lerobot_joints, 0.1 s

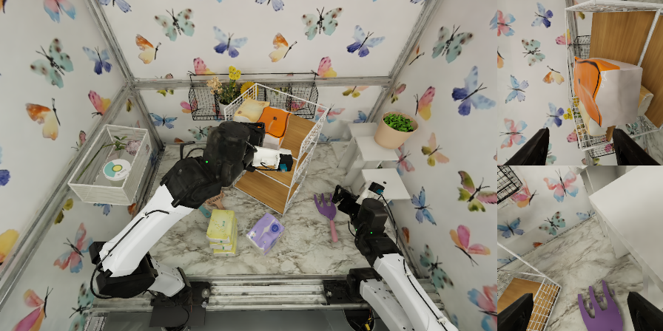R joints 3 39 22 -1 10 29, 296 -318 196, 94 -11 -32, -25 -88 -41, 89. L joints -55 84 113 -46 -25 82, 294 32 496, 86 -44 -26, -23 12 -97, 57. Camera -118 60 878, 63 0 -77, -1 -100 -1
{"right_j1.pos": 3.3, "right_j2.pos": 38.9, "right_j3.pos": 21.5, "right_j4.pos": -1.4, "right_j5.pos": 9.7, "right_j6.pos": 29.4, "right_grip.pos": 100, "left_j1.pos": -55.1, "left_j2.pos": 84.2, "left_j3.pos": 113.2, "left_j4.pos": -46.3, "left_j5.pos": -25.4, "left_j6.pos": 82.4, "left_grip.pos": 64}

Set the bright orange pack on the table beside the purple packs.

{"right_j1.pos": 3.3, "right_j2.pos": 38.9, "right_j3.pos": 21.5, "right_j4.pos": -1.4, "right_j5.pos": 9.7, "right_j6.pos": 29.4, "right_grip.pos": 100, "left_j1.pos": -55.7, "left_j2.pos": 78.4, "left_j3.pos": 95.1, "left_j4.pos": -33.2, "left_j5.pos": -27.3, "left_j6.pos": 81.5, "left_grip.pos": 92}
